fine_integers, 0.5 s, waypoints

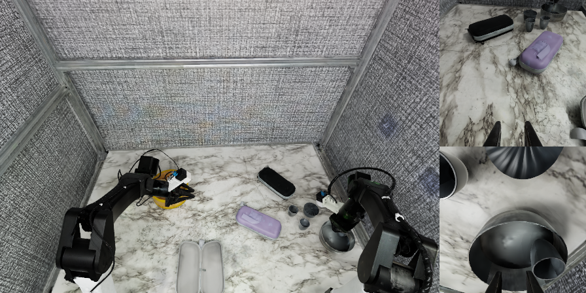R 256 -431 84, 0 0 -100, 52 -86 0, 22. L 387 100 142, 7 -89 -45, -100 -9 2, 21. Camera -64 19 864, 69 -4 -72, -5 -100 1
25607,-43085,8409,30256,8412,-54,2208,38743,9988,14244,16227,-14724,9876,2134

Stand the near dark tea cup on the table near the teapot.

25143,-46283,8404,30223,8851,-137,2188,38743,9988,14245,16219,-14734,9884,2232
